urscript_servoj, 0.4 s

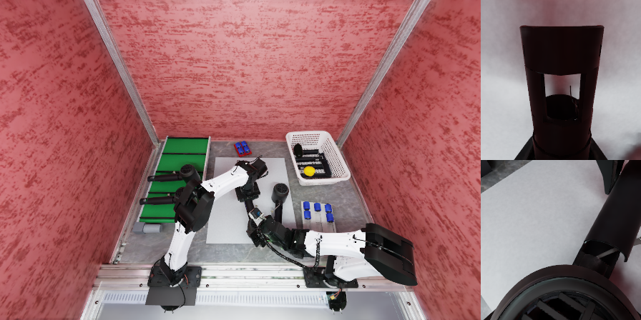R joints 66 79 27 8 16 15, 183 -14 58, 54 52 -66, 70 -72 0, 73. L joints -42 122 99 -63 1 -57, 313 16 63, 5 -6 -100, 25 -97 7, 35. Camera -119 57 893, 63 0 -78, 0 -100 1
servoj([1.1480, 1.3848, 0.4746, 0.1483, 0.2733, 0.2664]) # right
rq_move(49) # right
servoj([-0.7316, 2.1262, 1.7307, -1.0941, 0.0187, -0.9955]) # left
rq_move(158) # left

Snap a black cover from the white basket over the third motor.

servoj([1.1465, 1.3858, 0.4751, 0.1608, 0.2708, 0.2598]) # right
rq_move(163) # right
servoj([-0.7346, 2.1279, 1.7260, -1.0959, 0.0152, -0.9969]) # left
rq_move(255) # left
